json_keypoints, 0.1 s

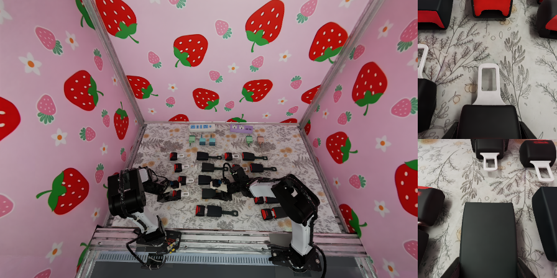R 235 75 21, -14 83 -53, 99 16 -1, 47. L 205 277 18, 12 -71 -70, -99 -16 0, 53. Camera -108 49 903, 62 9 -78, 13 -99 -1
{"right": {"points": [251.4, -25.2, 85.6, 201.9, 69.6, 21.7, 267.9, 80.1, 21.2]}, "left": {"points": [191.5, 362.0, 101.8, 169.6, 271.4, 18.0, 241.2, 283.1, 18.0]}}

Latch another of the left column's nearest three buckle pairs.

{"right": {"points": [251.3, -25.2, 85.5, 207.5, 70.5, 21.7, 262.4, 79.2, 21.2]}, "left": {"points": [194.0, 336.7, 114.2, 177.9, 247.9, 29.5, 237.5, 257.7, 29.5]}}
